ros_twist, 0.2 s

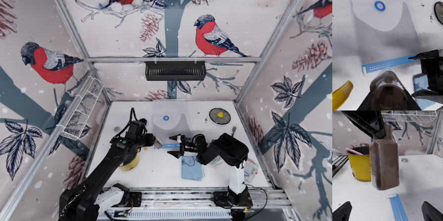R 274 37 111, 14 99 -1, 99 -14 -2, 90. L 277 150 187, 50 -42 -76, -16 -91 39, 39. Camera -98 64 897, 64 0 -77, -1 -100 0

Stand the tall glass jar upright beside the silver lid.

right_twist: {linear: {x: -0.052, y: 0.006, z: -0.004}, angular: {x: -0.02, y: 0.01, z: -0.19}}
right_gripper: {position: 0.091}
left_twist: {linear: {x: 0.179, y: 0.079, z: 0.023}, angular: {x: 0.26, y: 0.12, z: 0.33}}
left_gripper: {position: 0.000}
